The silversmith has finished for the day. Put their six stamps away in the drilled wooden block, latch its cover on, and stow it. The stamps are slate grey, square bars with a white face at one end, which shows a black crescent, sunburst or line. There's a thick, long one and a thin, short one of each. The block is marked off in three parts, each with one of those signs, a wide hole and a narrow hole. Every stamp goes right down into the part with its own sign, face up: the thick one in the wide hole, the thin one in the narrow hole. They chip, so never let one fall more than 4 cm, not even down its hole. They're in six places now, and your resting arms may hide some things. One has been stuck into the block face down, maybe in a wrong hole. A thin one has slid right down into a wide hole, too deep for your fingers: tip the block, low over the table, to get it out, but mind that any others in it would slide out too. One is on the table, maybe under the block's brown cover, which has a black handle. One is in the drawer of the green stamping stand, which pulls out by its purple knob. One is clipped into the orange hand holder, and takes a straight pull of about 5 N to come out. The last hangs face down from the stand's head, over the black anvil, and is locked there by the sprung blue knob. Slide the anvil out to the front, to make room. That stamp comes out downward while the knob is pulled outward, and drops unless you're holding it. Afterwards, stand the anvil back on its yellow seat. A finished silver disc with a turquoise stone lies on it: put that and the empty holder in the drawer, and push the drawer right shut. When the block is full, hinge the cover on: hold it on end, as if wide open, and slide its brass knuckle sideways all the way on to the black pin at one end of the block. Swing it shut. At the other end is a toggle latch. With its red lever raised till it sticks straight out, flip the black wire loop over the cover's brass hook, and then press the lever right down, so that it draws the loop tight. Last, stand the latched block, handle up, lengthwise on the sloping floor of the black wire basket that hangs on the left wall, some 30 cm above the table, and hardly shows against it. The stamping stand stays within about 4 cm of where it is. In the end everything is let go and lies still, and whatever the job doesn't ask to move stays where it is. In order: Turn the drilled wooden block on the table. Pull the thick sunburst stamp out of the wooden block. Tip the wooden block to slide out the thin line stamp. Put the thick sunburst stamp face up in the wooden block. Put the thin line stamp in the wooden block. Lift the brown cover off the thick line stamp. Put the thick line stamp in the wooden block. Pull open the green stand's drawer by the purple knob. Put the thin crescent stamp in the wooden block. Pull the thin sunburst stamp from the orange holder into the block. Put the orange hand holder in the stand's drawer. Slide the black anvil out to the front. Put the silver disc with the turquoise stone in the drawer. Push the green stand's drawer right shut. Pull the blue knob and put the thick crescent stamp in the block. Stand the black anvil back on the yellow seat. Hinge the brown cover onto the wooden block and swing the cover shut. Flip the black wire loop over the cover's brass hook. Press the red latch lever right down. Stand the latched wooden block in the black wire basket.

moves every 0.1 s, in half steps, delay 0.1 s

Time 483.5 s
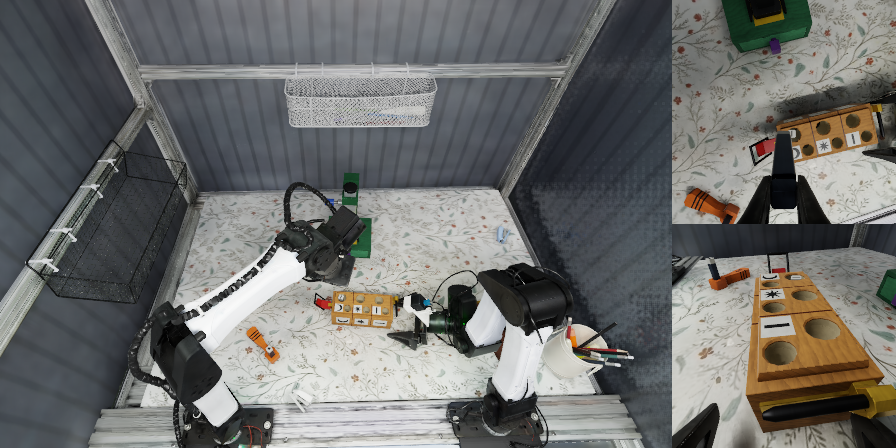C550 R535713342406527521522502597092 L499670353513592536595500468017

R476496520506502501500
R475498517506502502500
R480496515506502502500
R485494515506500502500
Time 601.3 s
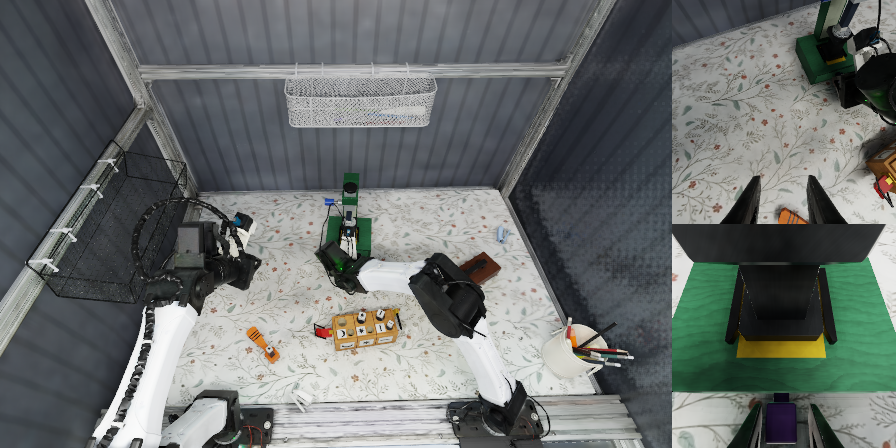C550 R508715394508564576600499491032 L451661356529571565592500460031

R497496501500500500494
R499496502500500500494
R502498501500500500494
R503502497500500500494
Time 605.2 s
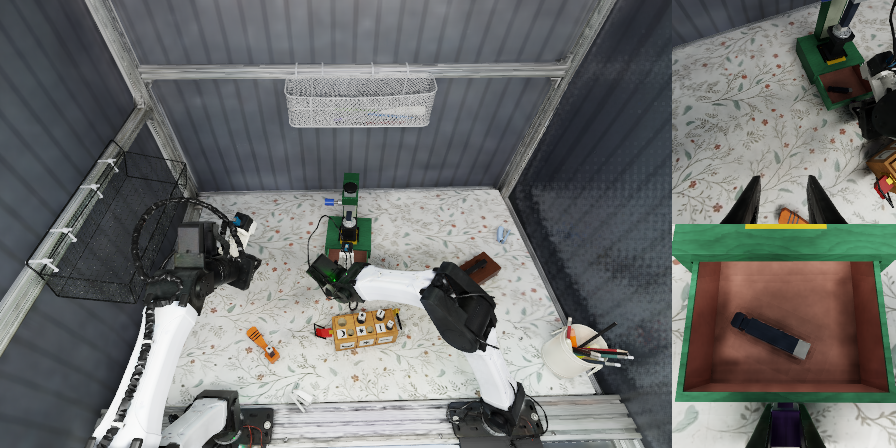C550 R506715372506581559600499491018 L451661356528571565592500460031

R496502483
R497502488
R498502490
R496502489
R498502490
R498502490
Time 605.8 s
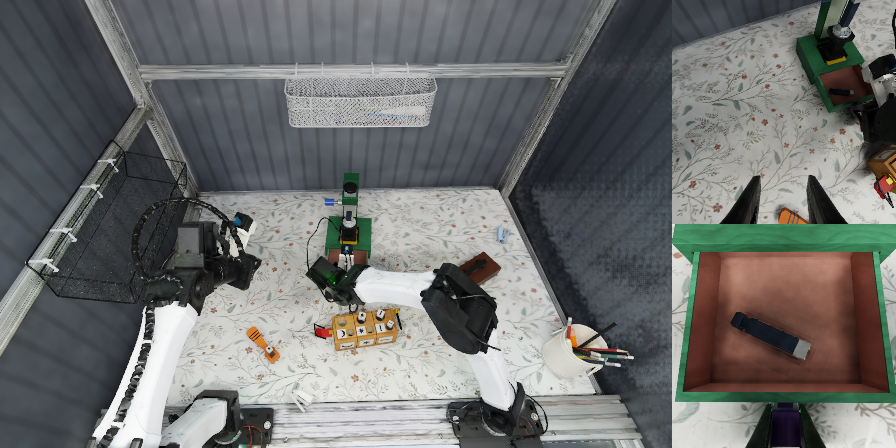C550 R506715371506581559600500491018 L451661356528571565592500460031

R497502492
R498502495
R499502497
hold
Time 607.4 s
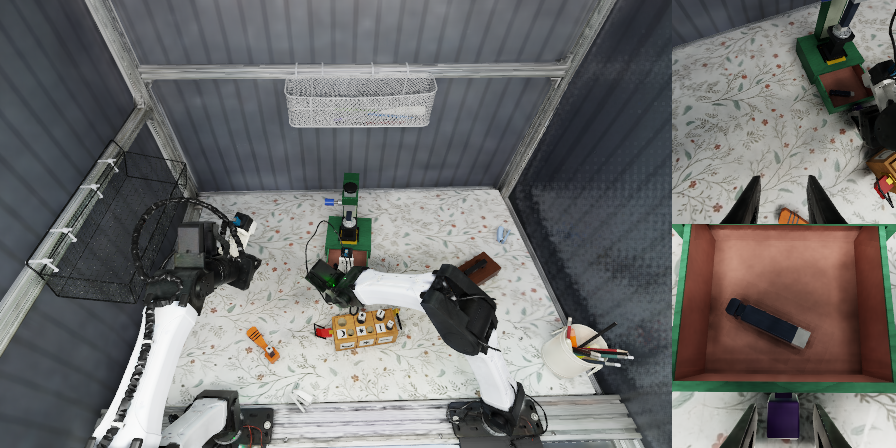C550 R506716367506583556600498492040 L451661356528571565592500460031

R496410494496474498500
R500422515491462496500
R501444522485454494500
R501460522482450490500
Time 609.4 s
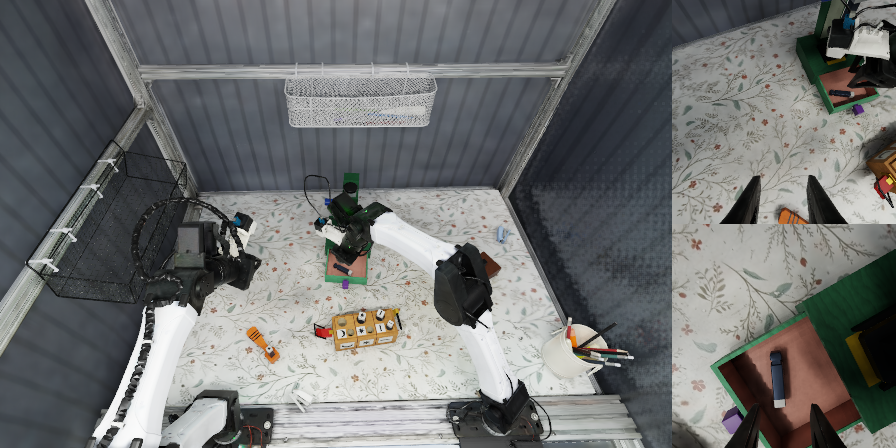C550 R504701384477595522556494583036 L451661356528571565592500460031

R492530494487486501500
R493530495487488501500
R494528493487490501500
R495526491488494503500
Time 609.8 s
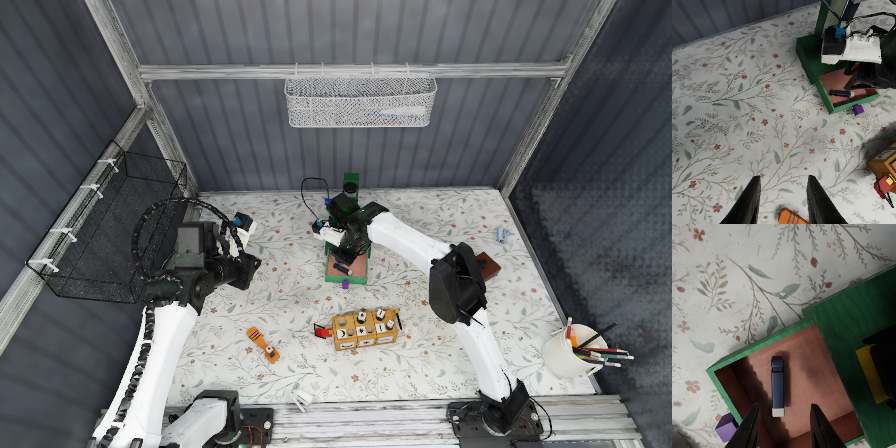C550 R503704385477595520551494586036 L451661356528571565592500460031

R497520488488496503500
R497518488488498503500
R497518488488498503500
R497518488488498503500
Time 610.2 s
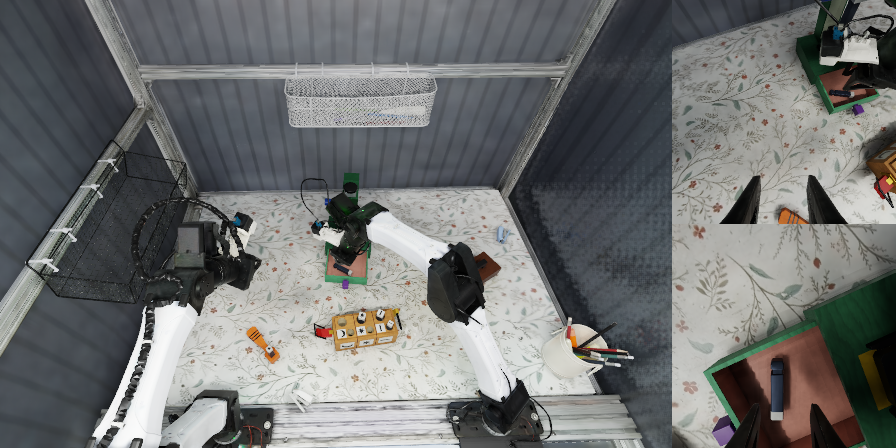C550 R503705385477595519549495587036 L451661356528571565592500460031

R498516490490498502500
R499510493493500501500
R498502495
hold
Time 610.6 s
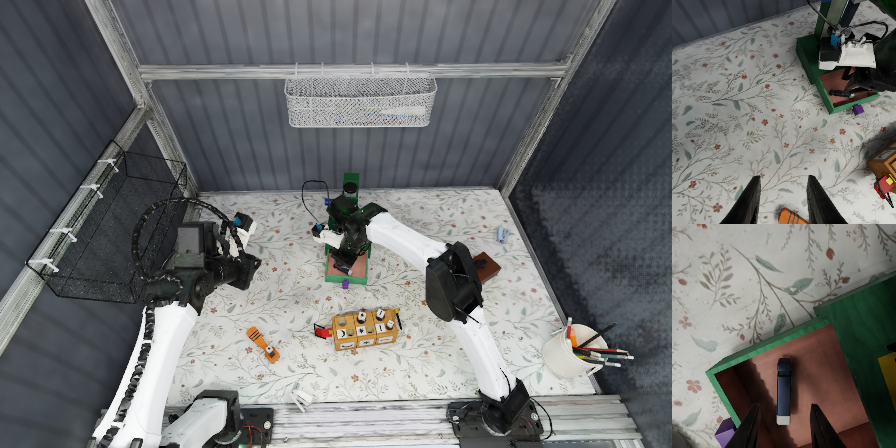C550 R502707383476596514549499587036 L451661356528571565592500460031

hold
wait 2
R493514501
R488526503
R483534504
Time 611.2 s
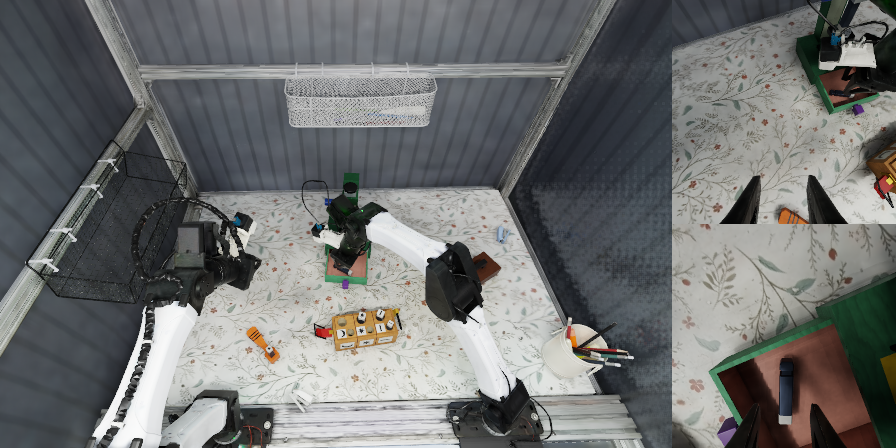C550 R502707383476596513549500587036 L451661356528571565592500460031

R482536505
R484524506
R484518506
R485516504
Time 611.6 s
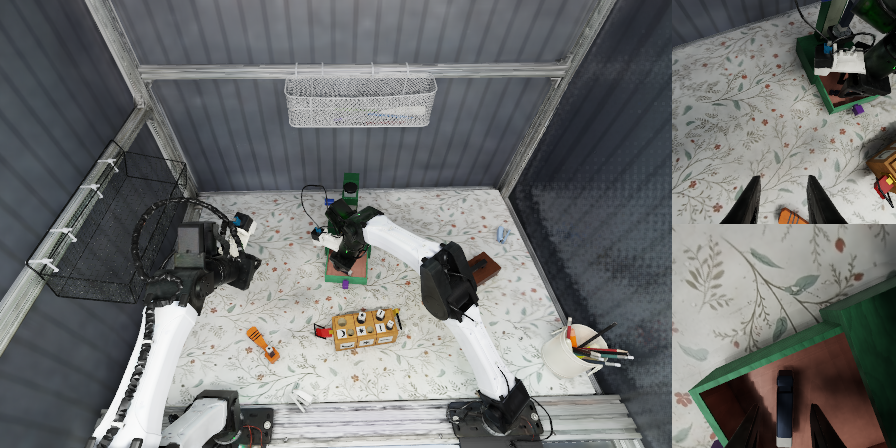C550 R502712384477596512549501587036 L451661356528571565592500460031

R485518504
R484522502
R486524503
R487522501
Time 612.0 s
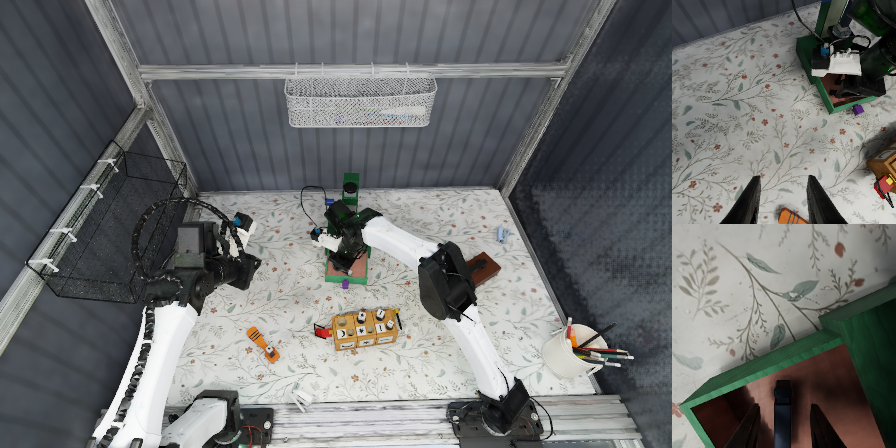C550 R501714385476596513549501587036 L451661356528571565592500460031

R489516500
R490510498
R492506499
R492506499
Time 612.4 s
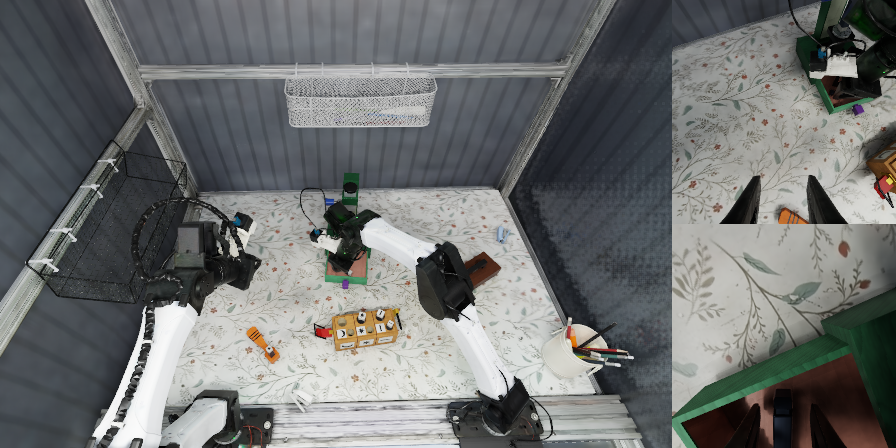C550 R500715385476596513549501587036 L451661356528571565592500460031

R494508498503502499491
R499508497501502498491
R503508497501502498482
R505504498501502498483
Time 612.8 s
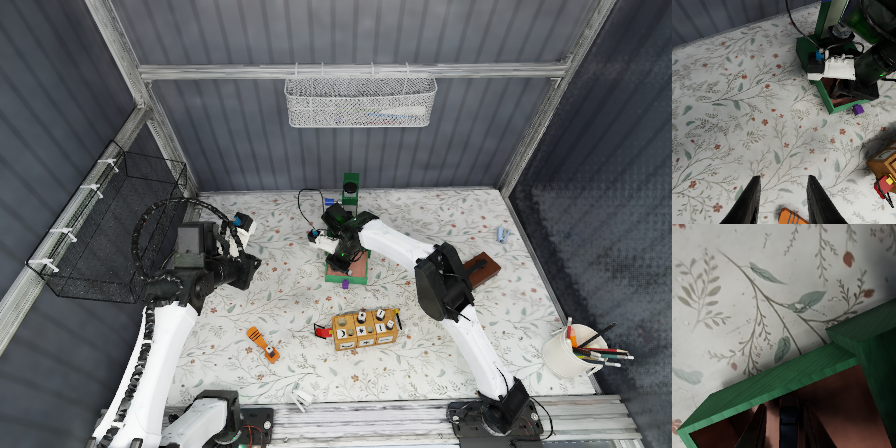C550 R499716385475596514549500587024 L451661356528571565592500460031

R504502500501500498486
R504496502500500500490
R502496501500500500495
R502496501500500500495
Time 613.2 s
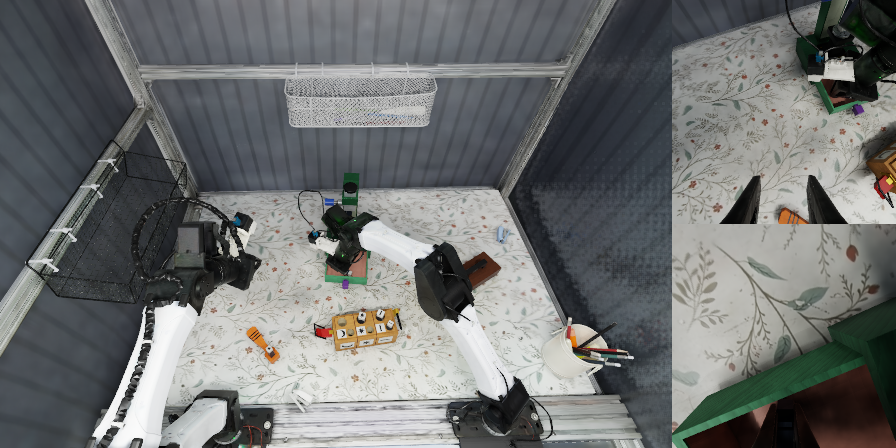C550 R499717384476596514550500587012 L451661356528571565592500460031

R502496501500500500495
R502496501
R502496501
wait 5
R501472498 L530502496501492494500
R501448498 L560506493499484487500
R500426500 L581508489497478481500
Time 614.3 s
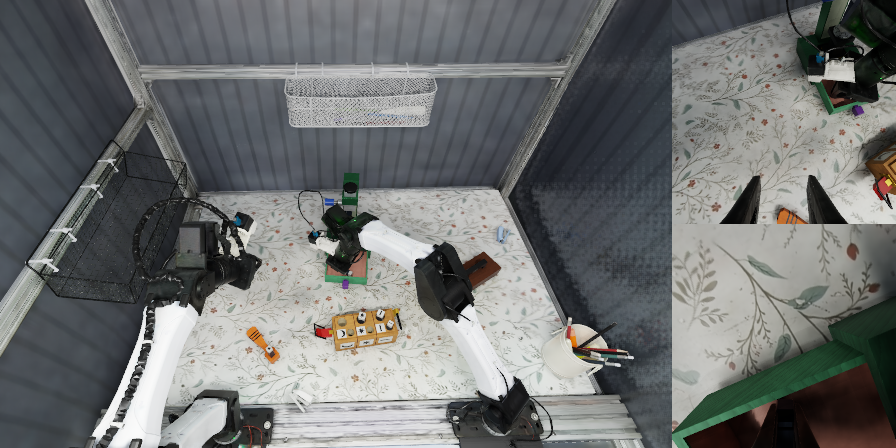C550 R499716384476596513550500587012 L454661356529571565592499461031

R513416501501504503490 L578510490497468477500
R529418493498506504490 L570508495496458474500
R541428485494508504490 L561508500498456475500
R560432478492514508490 L558506503497454477500
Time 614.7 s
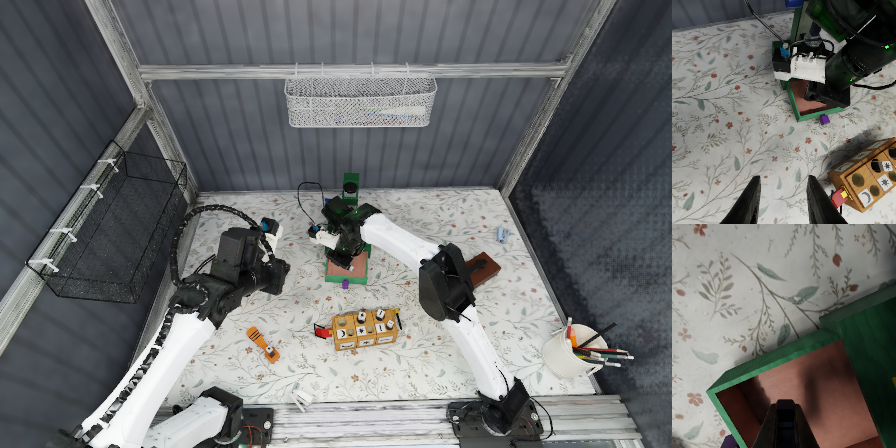C550 R501708383477597513550500586012 L470661353532569565593489466031

R574444471488518512490 L557510505497454477500
R579456463486518513490 L559512504495454476500
R549464478491514516490 L536504507499462482500
R541464481494514519490 L538498508500460480500
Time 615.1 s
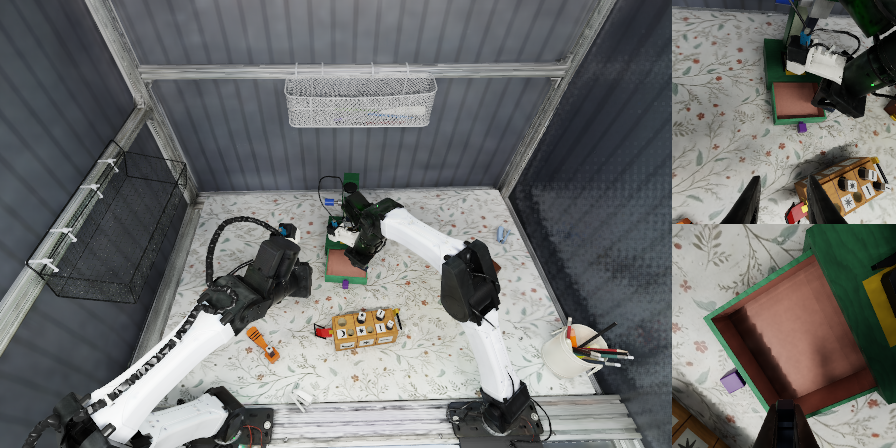C550 R514702378478597507558507581012 L482664351528569567596479481031

R543466477491516520490 L550492506502460479500
R557464468489520521490 L569492502501462477500
R554456476488524523490 L576496500502460475500
R544454478487528525490 L571496502500456474500
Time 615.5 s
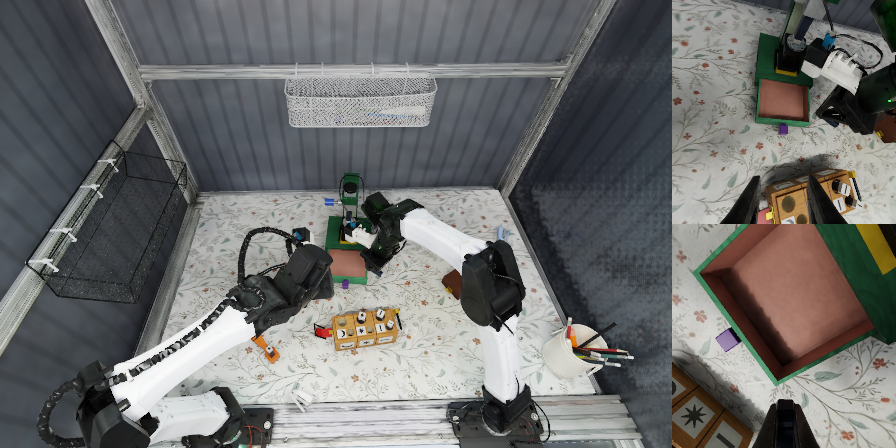C550 R524700374475597503565515575012 L493665350525568569595471495031

R528458480485526524490 L566496503502456475500
R516462479483526525490 L566494503500456474500
R507462479481526524490 L565498500500456474500
R505464478479524524490 L563500497500458476500
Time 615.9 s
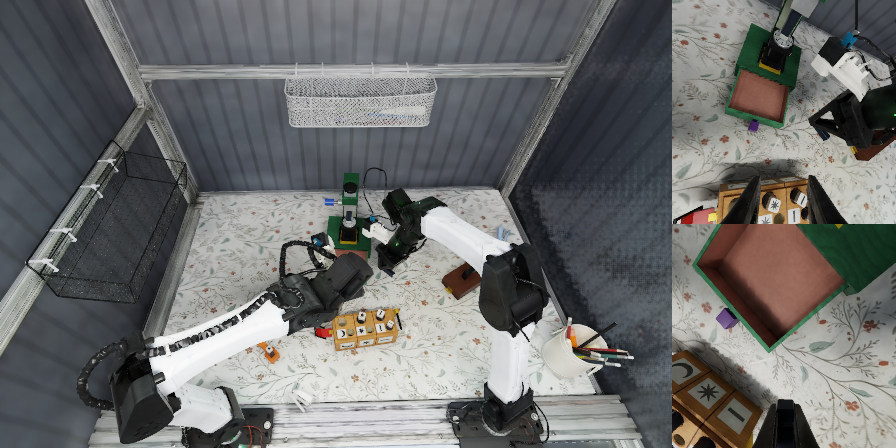C550 R531696372468595501572523565012 L505666349522567571591460509031

R499458478477526523490 L561506494498458480500
R494454478477526523490 L560508491497458481500
R491450481477526523490 L558508492498460484500
R489448484477526523490 L554512491498462484500
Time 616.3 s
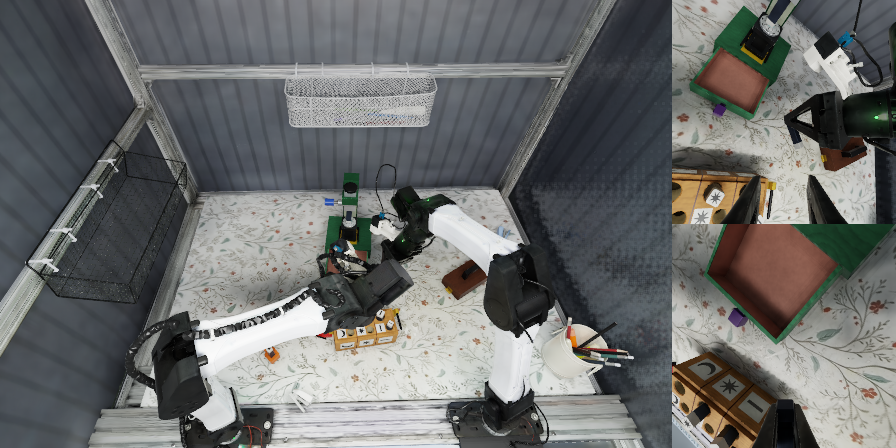C550 R532693370461592496578536551012 L522665348519565573581447526031

R487446490480526522490 L547512492497462486500
R485448494482524521490 L540512493498466488500
R485454494486520518490 L529512493499470493500
R486450492480524520490 L505514493499478502500
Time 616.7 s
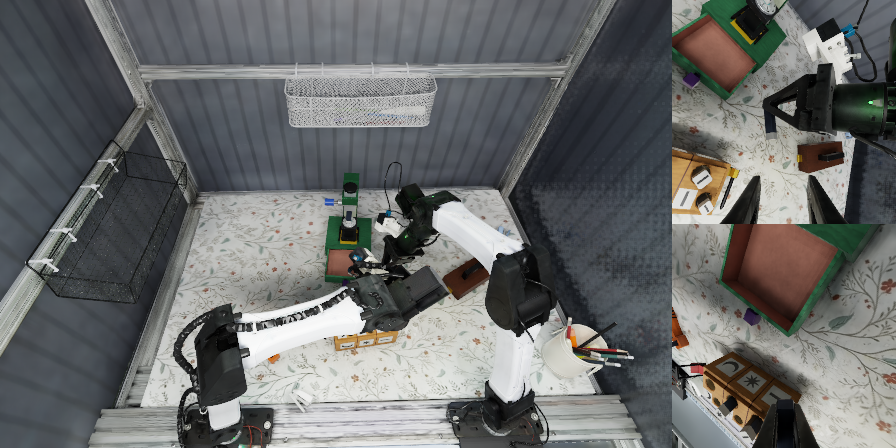C550 R532690369455589492581544538012 L533666347517565574571439537031

R486446492474530524490 L488512497501486507500
R486442492472534525490 L479510498502490510500
R486444492472534525490 L480508500502494510500
R484450491475528522490 L483508499502496512500
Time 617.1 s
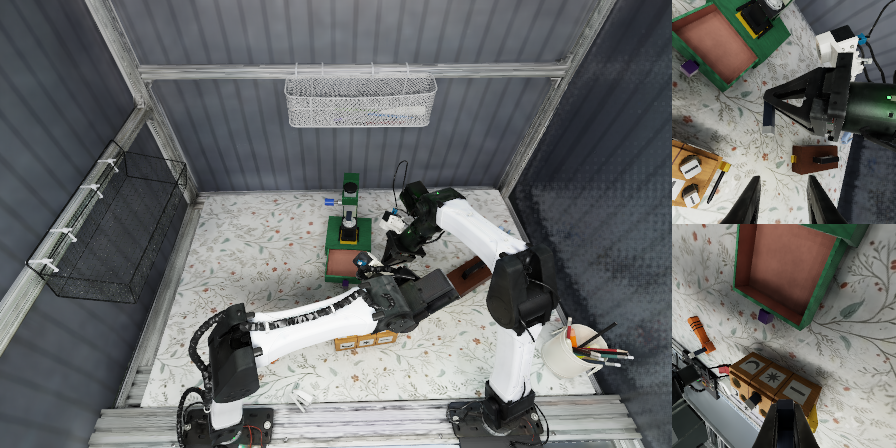C550 R531687368448584488582554519012 L536666346514565575565437543031

R482450490473528523490 L483508499503496512500
R484448491470530524490 L487508499502498510500
R484448491465534526490 L492506499503498508500
R484450491463536525490 L496506498
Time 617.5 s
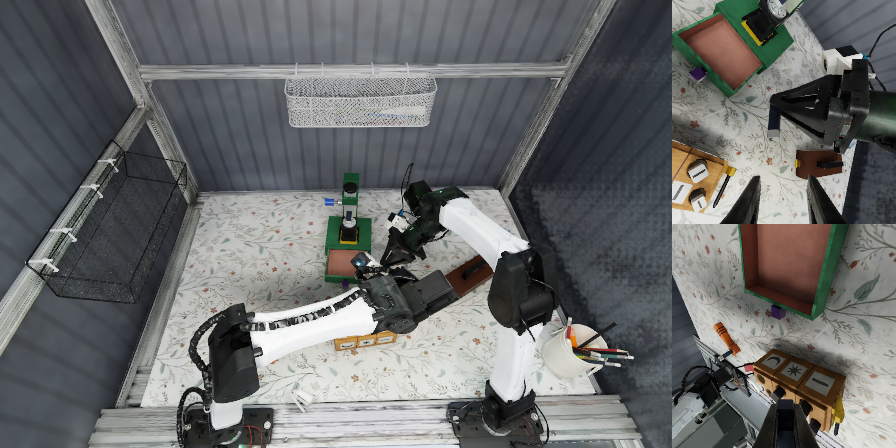C550 R530684367441579484580560499012 L534666346511565575566439543031

R485456494473526521490 L498506499
R488462493484516517490 L500504500
R490468493492508514490
R492472494497504512490
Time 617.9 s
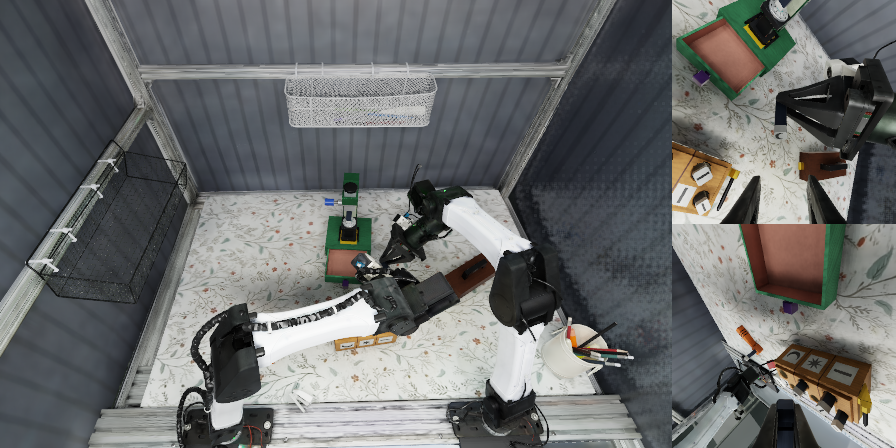C550 R529681367434573482575563481012 L533667346509564576567440543031

R493474495498502510490
R495474496500502509490
R497478497500500509490
R499482497502500505490
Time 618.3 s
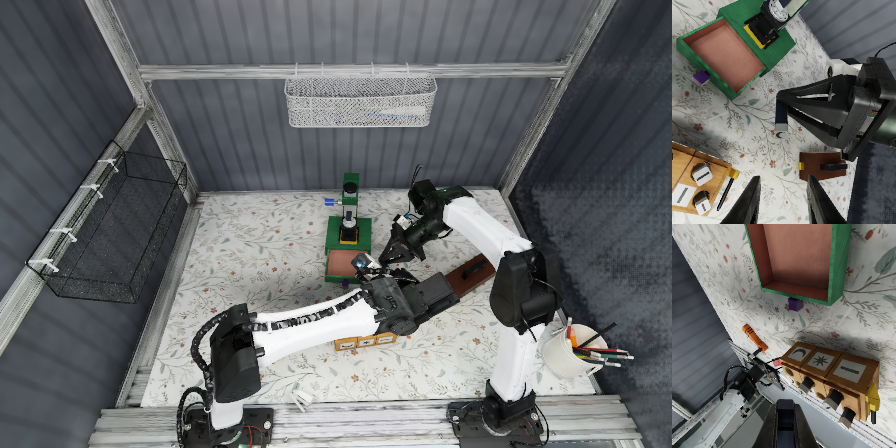C550 R528680367432571482573565479012 L533667346509564576567440543031

R499492497
hold
hold
hold
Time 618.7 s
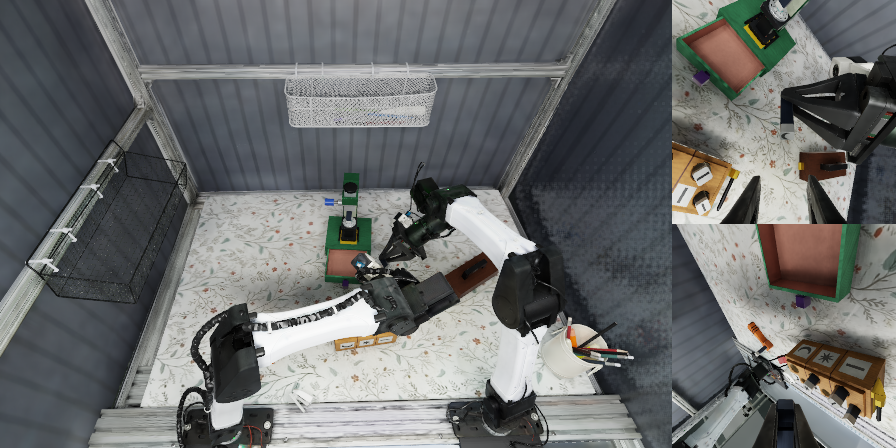C550 R528678367430570483572566479012 L533667346509564576567440543031

L499510523
L496518540
L494524550497500501500
L493528551
L498526540
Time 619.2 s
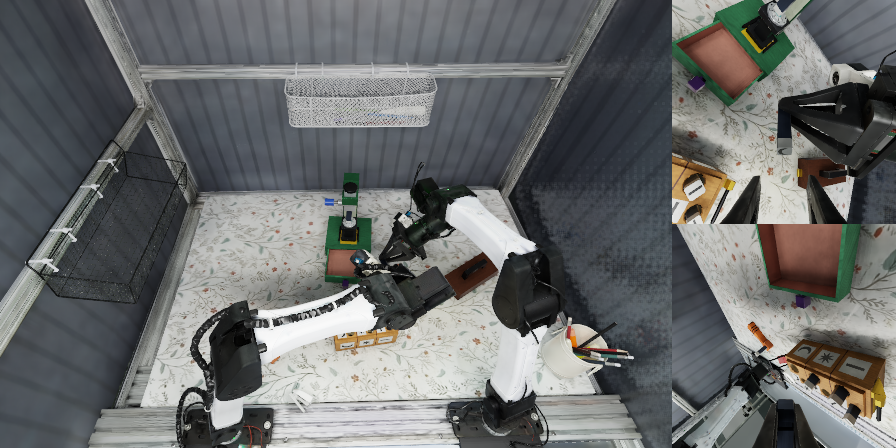C550 R528678367430570483572566479012 L533669351508564577567439543031

L503524529496504500500
L505520519496506500500
L503518519
L501520518
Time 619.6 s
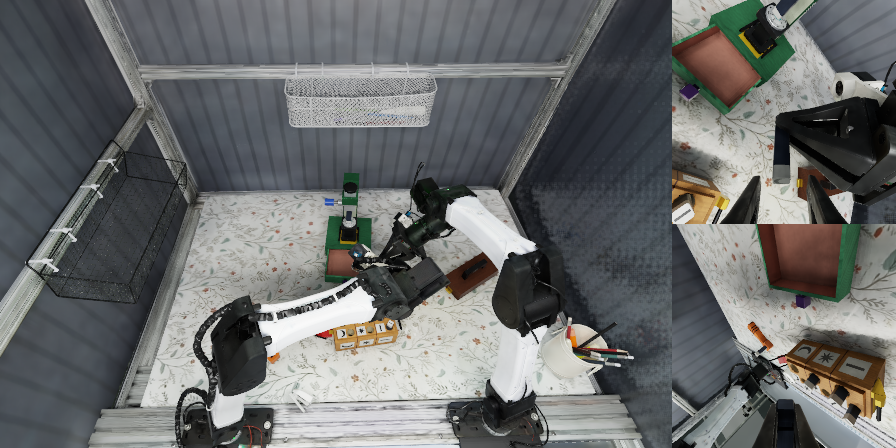C550 R528678367430570483572566479012 L532670355508564576567440544031

L498520519
L498520521
L498520521
L500518515
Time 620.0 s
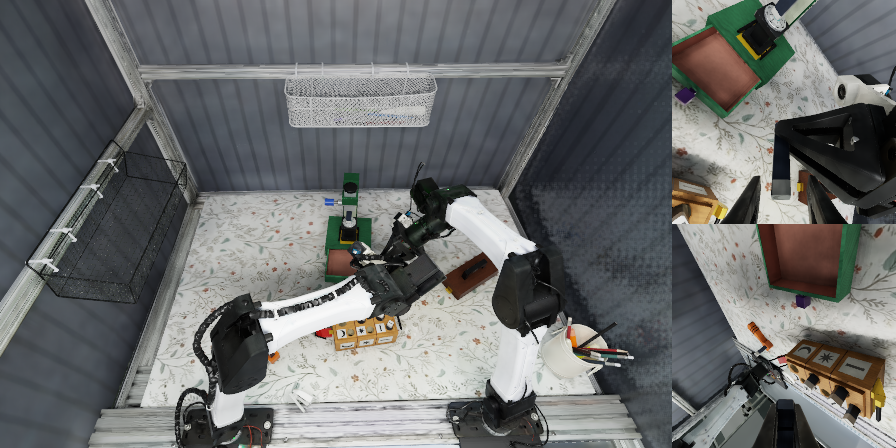C550 R528678367430570483572567480012 L532672357508564576567440543031

L500514509
L502512505
L500512504
L500512504497502501491
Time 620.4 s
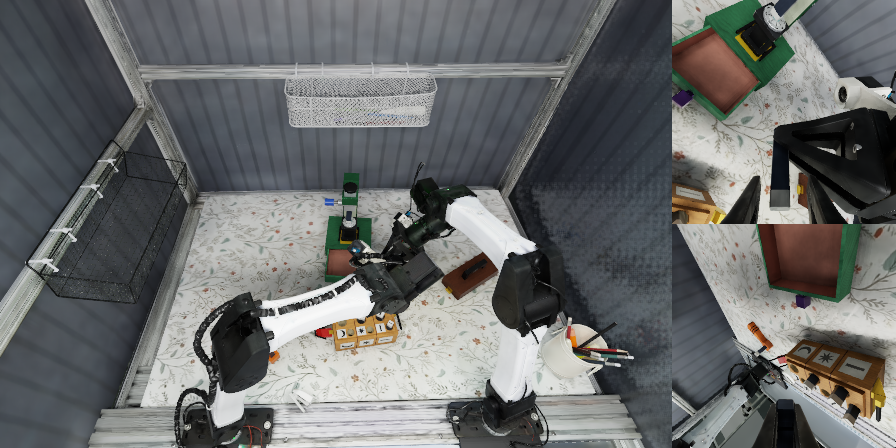C550 R528678367430570483572567480012 L532672358508564576567440543031

L500512504497502501491
L500510504497502501482
L499508502498502499485
L500504500498500499488
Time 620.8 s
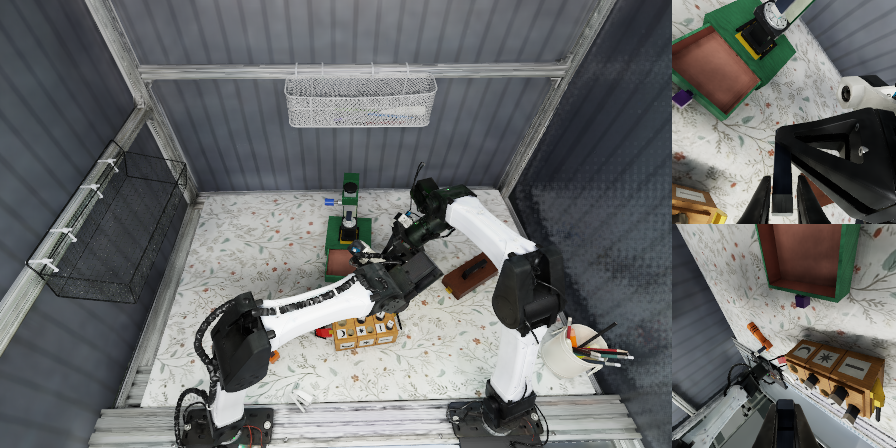C550 R528678367431570483572566480012 L532674359509565576568440543015

L500500500498500499490
L498500499498500499495
L498500499500500500495
L498500499500500500495
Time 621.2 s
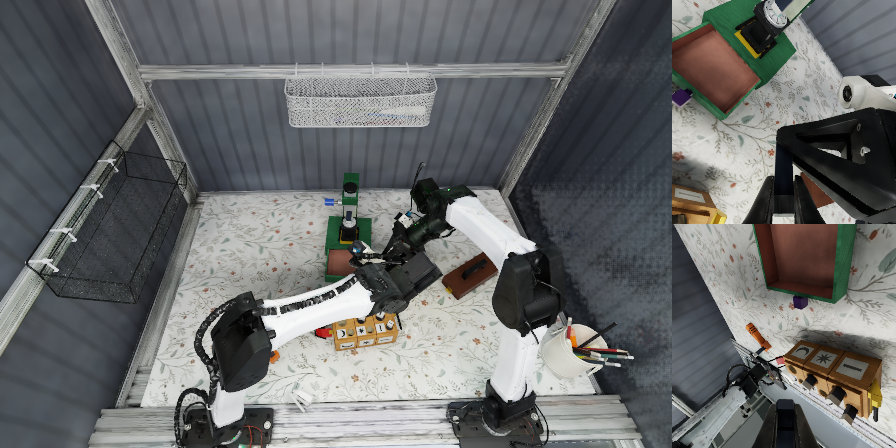C550 R529678367431570483572566480012 L532674359509565576567440543012

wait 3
R498498499499500502524
R498498499499500502524
R498498499499500502519
L500492500
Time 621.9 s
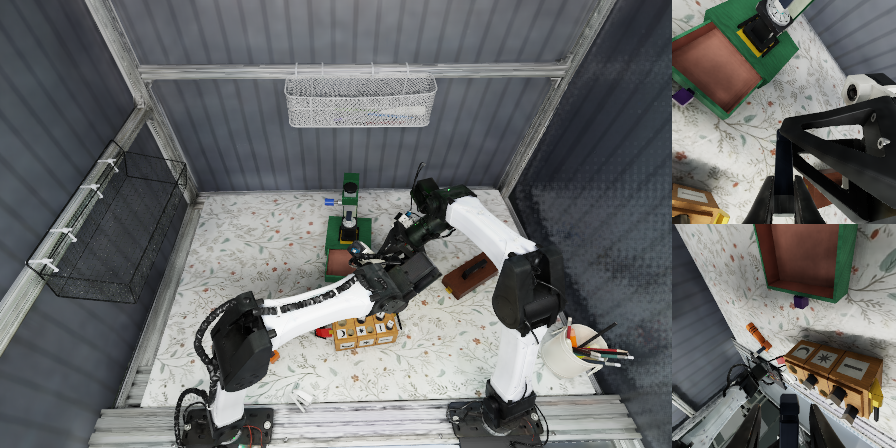C550 R529678367431570483572566480035 L532675359509566575568441544012

L502490501
L502490501
L502490501
L502490501
R508496517 L502490501
R516494533 L501490503
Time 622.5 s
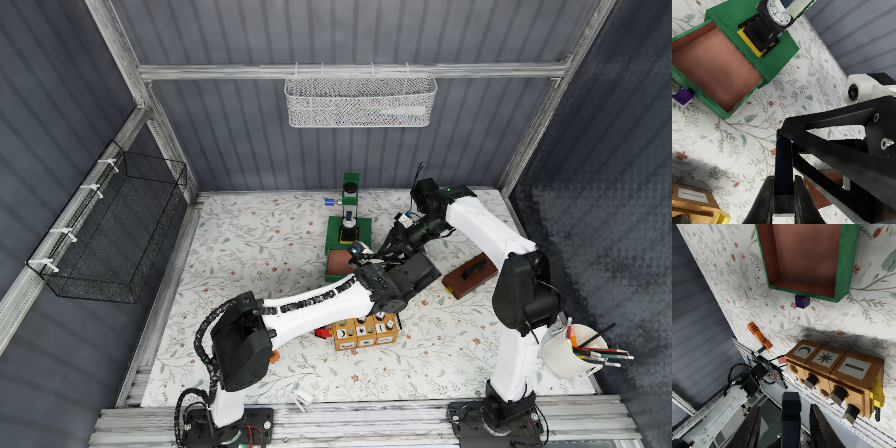C550 R528678367431570483572566479035 L532675359509566575568441544012

R521490546 L495478476488502497490
R527496553 L489464450476504496490
R521506533 L491468450476504496490
R511510514494498498500 L478486449466506494490
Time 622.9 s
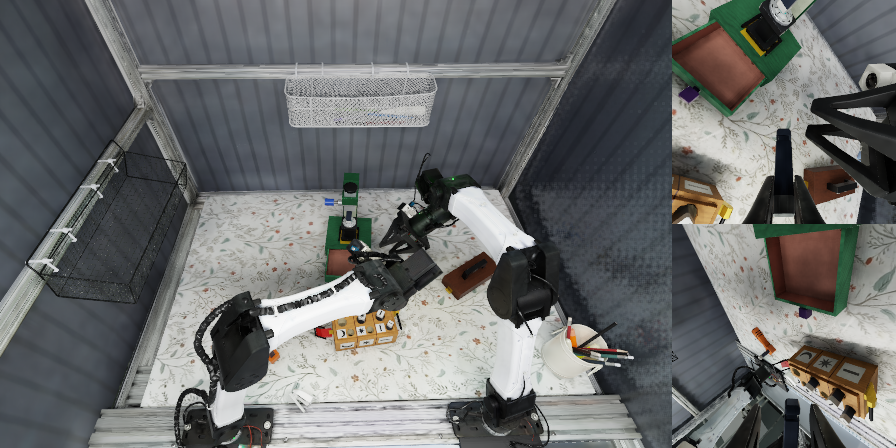C550 R531675373430570485571567480035 L531672357509569572568443546012

R504512500494498498500 L468506449457506494490
R501510503 L460518446448508495490
R499510506 L459516443444508493490
R499510506 L460514441442508492490
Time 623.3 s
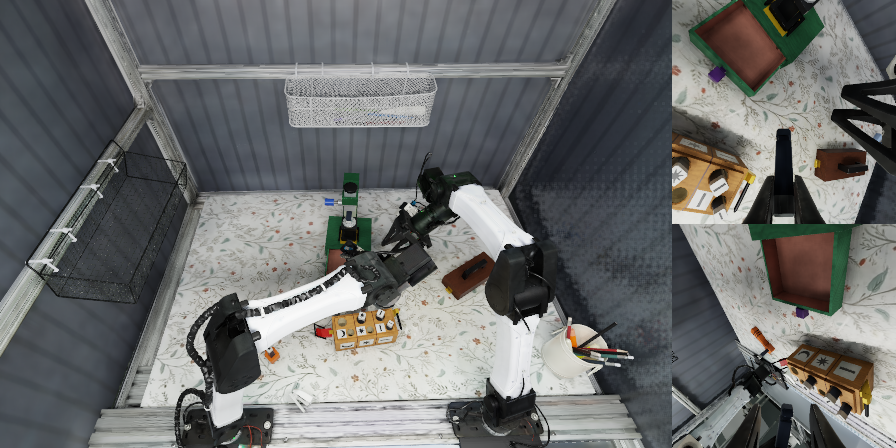C550 R532675374430570483572567479035 L527673351512581558569451554012

R499510506 L464512437441508490490
R500508504 L466514433439508489490
R501504503 L465514430439510489490
L465514430439510489490
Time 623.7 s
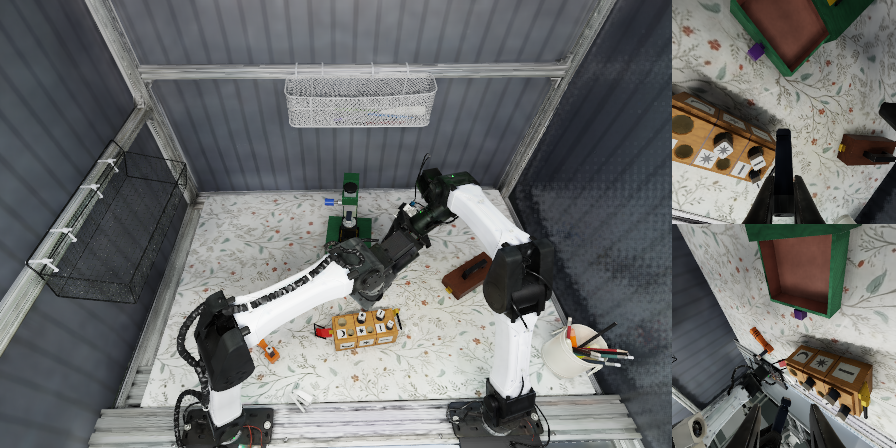C550 R532676374431570482572566479035 L521675345515592535568464564012

L466516427439512491490
L465522426439512491490
L464526423436514492490
L463526421436514492490
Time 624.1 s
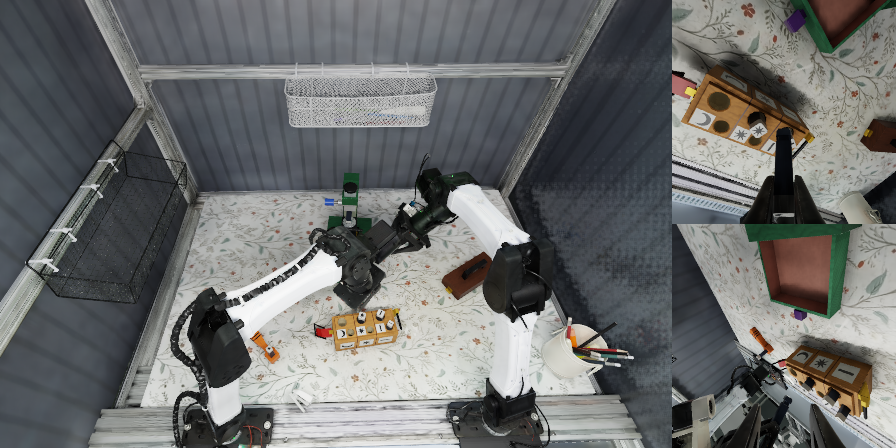C550 R532676374431570482572566479035 L516678340520597511569478569012

L464522423439512491490
L474516434450510494490
L484520445463508495490
L492522457476506496490
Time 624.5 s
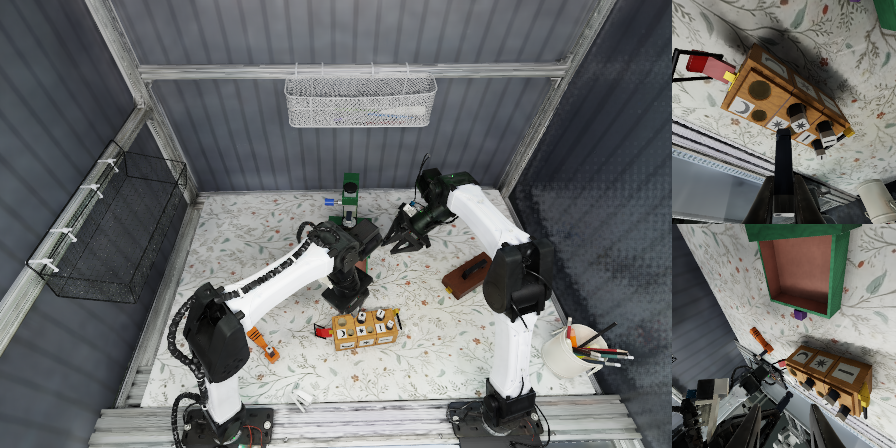C550 R532676374431570482572566479035 L511681334522597489571492570013

L494530465479504498490
L496524474484502497490
L499518482487500494490
L500518485489500495490
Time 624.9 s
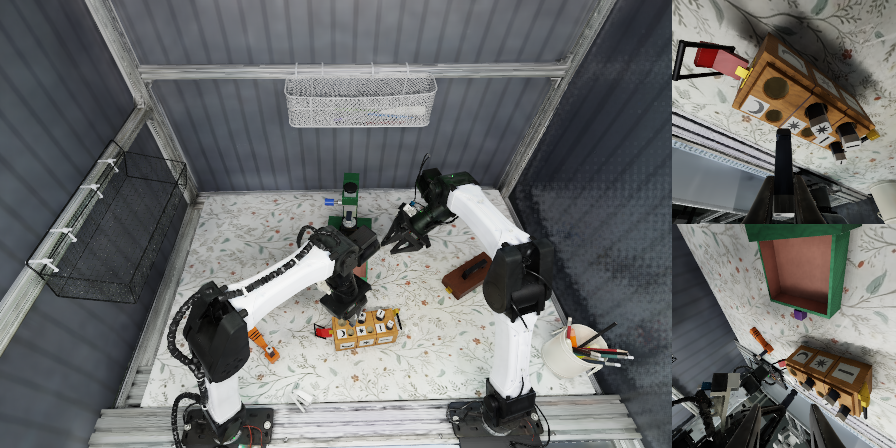C550 R532676374431570482572566479035 L510685331522596481573497569013

L498520484489500495490
L498518484489500495490
L500512485489500495490
L500506485491498496490
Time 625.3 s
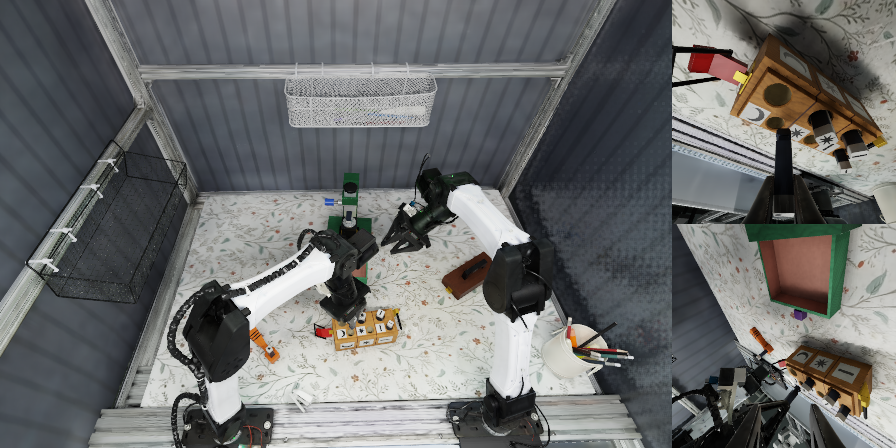C550 R532676374431570482572566479035 L510688330522596480573497568013

L500502485491498496490
L498502484490498498490
L499502482490498498490
L497502481490498498490
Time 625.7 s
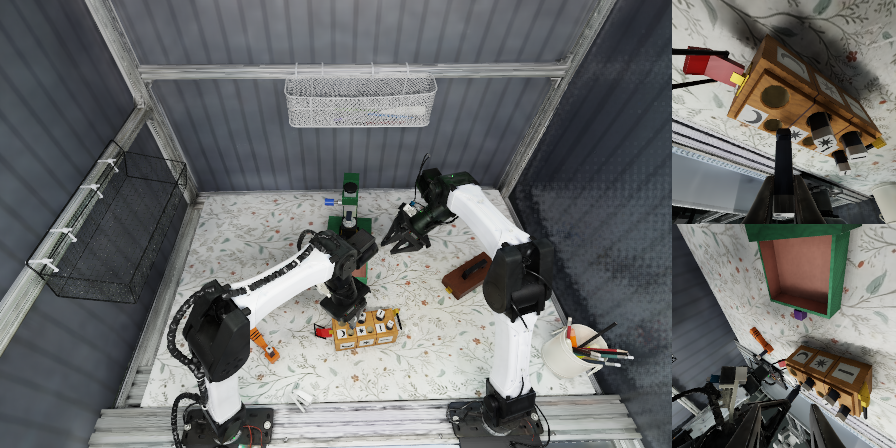C550 R532676374431570482572566479035 L510688331523595480573497568013

L498500484490498498490
L498498490494500499490
L498494495
L497496497
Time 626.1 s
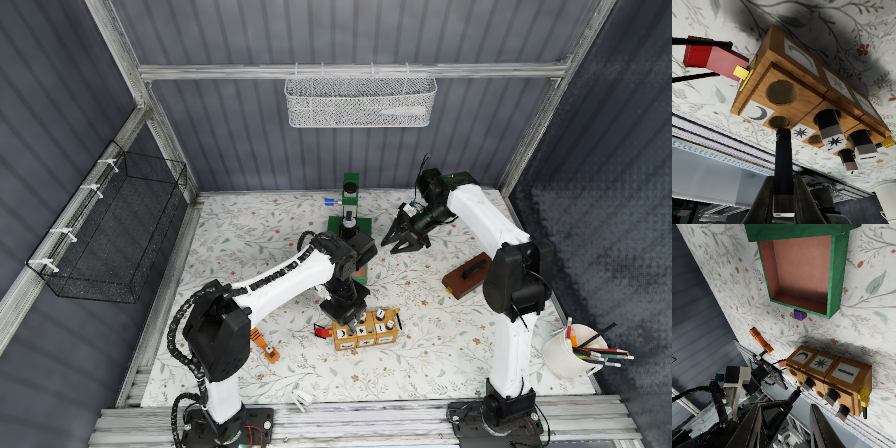C550 R532676374431570482572566479035 L510689329524594477573499568013

L497496497
L498496499
hold
hold
